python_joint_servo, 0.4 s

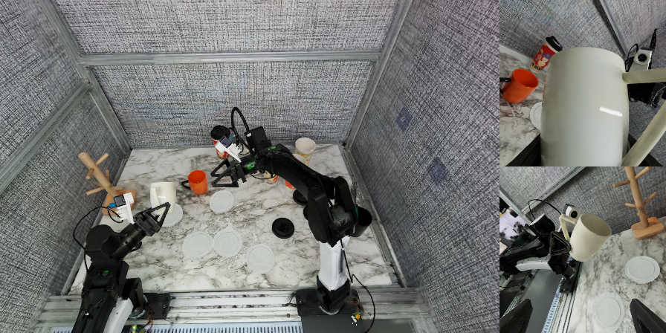R joints 28 109 93 -31 -76 -14, 304 45 286, -32 93 -19, 83 17 -53, 93. L joints 4 19 10 8 39 -46, 232 214 235, 82 -58 -2, -39 -58 72, 72. Camera -170 -67 874, 66 0 -75, -2 -100 -2
right.servo_j([0.485, 1.908, 1.622, -0.543, -1.329, -0.241])
right.gripper.move(0.093)
left.servo_j([0.076, 0.326, 0.176, 0.139, 0.678, -0.795])
left.gripper.move(0.072)

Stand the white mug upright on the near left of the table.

right.servo_j([0.488, 1.918, 1.634, -0.567, -1.340, -0.251])
left.servo_j([-0.147, 0.673, 0.155, 0.587, 0.600, -0.713])
left.gripper.move(0.032)
